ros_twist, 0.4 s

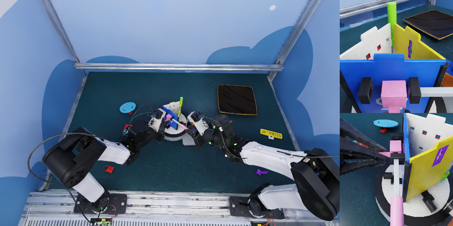R 283 -44 131, 53 71 -47, 79 -61 -3, 11. L 329 59 121, 76 -59 -27, -62 -79 -1, 9. Camera -123 27 847, 57 2 -82, 2 -100 0

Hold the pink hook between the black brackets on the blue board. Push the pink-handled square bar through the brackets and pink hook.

right_twist: {linear: {x: 0.006, y: 0.010, z: 0.000}, angular: {x: 0.00, y: 0.00, z: 0.01}}
right_gripper: {position: 0.000}
left_twist: {linear: {x: 0.000, y: 0.000, z: 0.000}, angular: {x: 0.00, y: 0.00, z: 0.00}}
left_gripper: {position: 0.000}
